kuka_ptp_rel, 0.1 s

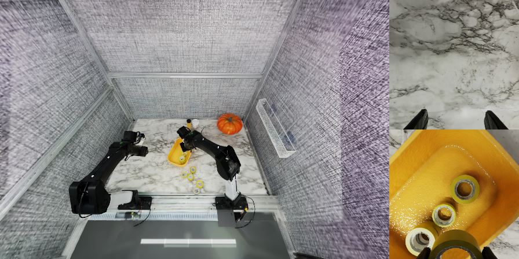R joints 42 111 93 -52 5 16, 341 -14 117, 31 17 -94, 43 -90 -2, 44. L joints 0 74 57 -50 4 7, 296 294 138, 40 -6 -91, -14 -99 0, 56. Camera -123 -70 878, 65 0 -76, 0 -100 0

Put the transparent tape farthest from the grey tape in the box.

R: PTP_REL {A1 0.47, A2 2.56, A3 2.96, A4 -0.33, A5 -0.08, A6 -0.20}
R: GRIP(30.7)
L: GRIP(55.7)
